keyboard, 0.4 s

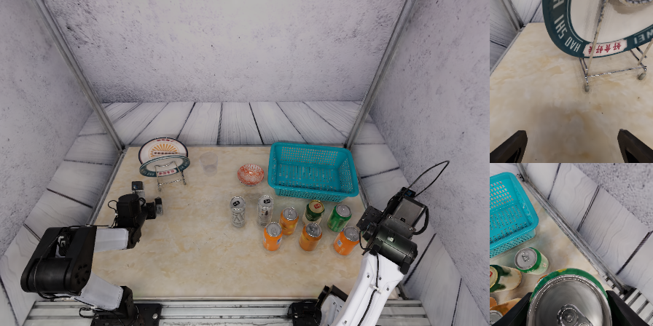R 388 631 327, 45 70 56, 78 0 -63, 66. L -395 814 523, -13 50 86, 99 6 11, 88. Camera 884, 0 75 66, 100 1 0

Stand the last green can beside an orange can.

R> d1 f30 s35 e1 l1 x41
